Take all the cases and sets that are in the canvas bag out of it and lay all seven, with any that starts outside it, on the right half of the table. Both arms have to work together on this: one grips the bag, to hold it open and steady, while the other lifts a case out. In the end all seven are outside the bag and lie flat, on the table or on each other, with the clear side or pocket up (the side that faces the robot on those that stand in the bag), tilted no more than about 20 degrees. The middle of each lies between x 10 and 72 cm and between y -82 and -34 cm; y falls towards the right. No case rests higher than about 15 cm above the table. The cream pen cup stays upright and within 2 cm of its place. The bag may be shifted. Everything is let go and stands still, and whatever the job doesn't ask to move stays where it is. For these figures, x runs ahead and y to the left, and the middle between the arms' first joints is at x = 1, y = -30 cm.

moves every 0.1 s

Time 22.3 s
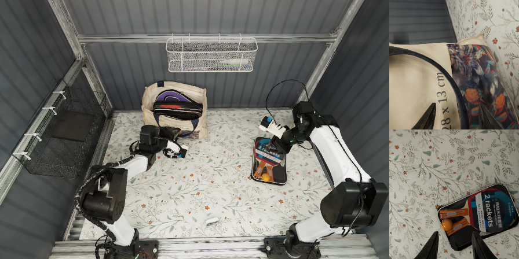C551 R575673367463589528561501579041 L478685394559535573472593477050

L497505507500496500500
L497507506500497500500
L497507506499497500500
L497507506499497500500
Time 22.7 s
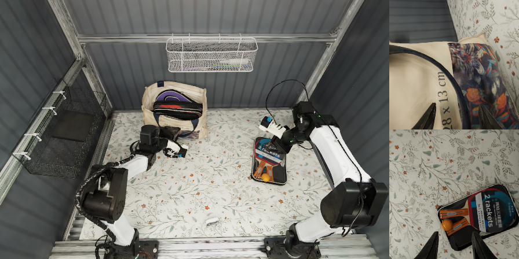C551 R575673367463589528561501579041 L478686395558535574473594477050

L497507504
L498503503
L499500502
hold
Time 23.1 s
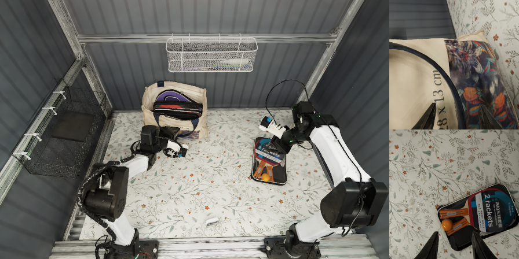C551 R575674367463589528561501579041 L477687395556535575473593476050

hold
hold
hold
L500500500500500500460
L500501500500500500460
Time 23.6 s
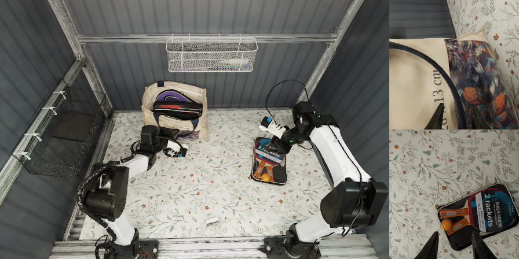C551 R575674367463589527562501579041 L477687396556535575473593476031

L500501499500500500468
L501501498500500499484
R497496496500499501500 L502501496499500498485
R495491491500498501500 L502501494499500498485
